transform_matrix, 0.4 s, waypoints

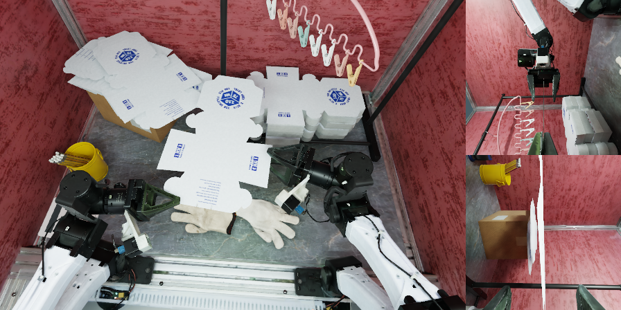R 240 -102 287, 31 95 1, -1 -1 100, 53. L 117 113 286, 8 -100 0, 2 0 -100, 2. Camera -88 -23 853, 50 2 -86, 6 -100 1
right matrix: -0.951 -0.015 0.309 0.240 0.309 -0.007 0.951 -0.102 -0.012 1.000 0.011 0.287; gripper: 0.053
left matrix: -0.997 0.021 0.078 0.117 -0.078 0.003 -0.997 0.113 -0.021 -1.000 -0.001 0.286; gripper: 0.002

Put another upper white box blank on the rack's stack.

right matrix: -0.948 -0.008 0.317 0.239 0.317 -0.002 0.948 -0.102 -0.007 1.000 0.004 0.282; gripper: 0.054
left matrix: -0.997 0.014 0.075 0.117 -0.075 0.003 -0.997 0.113 -0.015 -1.000 -0.002 0.286; gripper: 0.000
